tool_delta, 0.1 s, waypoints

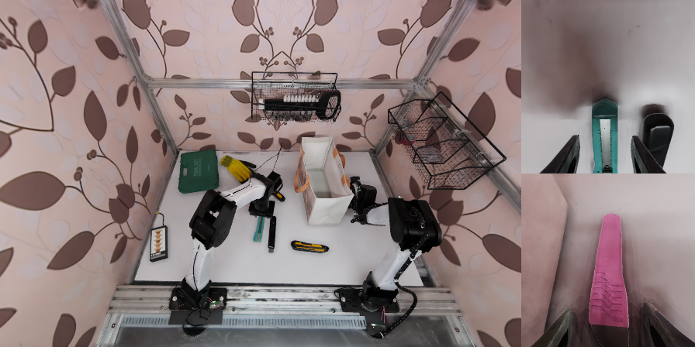R 402 875 565, -8 58 81, 100 7 5, 62. L 1 858 445, -1 100 0, 98 1 -19, 47. Camera 891, 0 78 62, 100 1 0

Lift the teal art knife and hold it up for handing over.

R498500499500498499500 L503500519500499500499
